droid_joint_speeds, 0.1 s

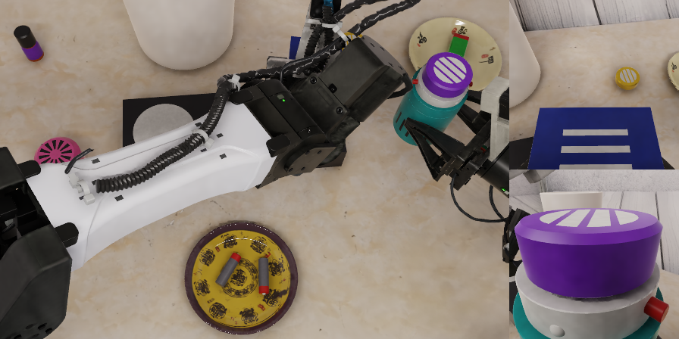R joints -12 97 19 76 -58 0, 347 -235 169, 70 72 -1, 72 -70 -2, 66. L joints -55 122 101 -26 -38 -34, 398 -89 178, 81 -9 -57, -11 -99 0, 64. Camera 3 -2 745, 41 -2 -91, -1 -100 2

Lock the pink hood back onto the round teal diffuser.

[0.00, 0.00, 0.00, 0.00, 0.00, 0.00, 0.74, 0.00, -0.01, -0.08, 0.16, 0.06, 0.05, 0.69]
